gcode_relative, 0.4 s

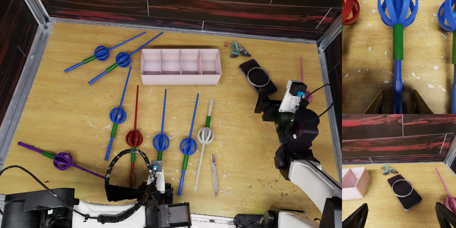R 377 -331 153, 97 -3 -24, -5 -100 -7, 94. L 131 35 14, 64 -5 -76, -7 -100 0, 40. Camera 1 6 846, 40 -2 -92, 0 -100 2

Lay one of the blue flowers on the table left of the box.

T2 G91 G1 X0.0 Y-0.7 Z0.8 A-0.3 B-0.2 C0.0 S10.3
